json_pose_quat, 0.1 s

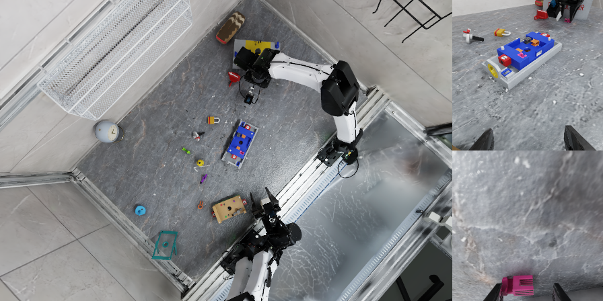R 452 -279 23, 11 -24 -96, 94 35 2, 43. L 122 81 80, 84 -43 -31, -46 -89 0, 61. Camera 289 91 928, 5 -5 -100, -73 -68 0
{"right": {"position": [0.452, -0.279, 0.023], "rotation": [0.116, 0.565, 0.814, -0.067], "gripper": 0.043}, "left": {"position": [0.122, 0.081, 0.080], "rotation": [0.137, 0.787, -0.192, 0.569], "gripper": 0.061}}

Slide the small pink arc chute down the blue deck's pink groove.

{"right": {"position": [0.446, -0.283, 0.016], "rotation": [0.106, 0.563, 0.817, -0.073], "gripper": 0.042}, "left": {"gripper": 0.060}}
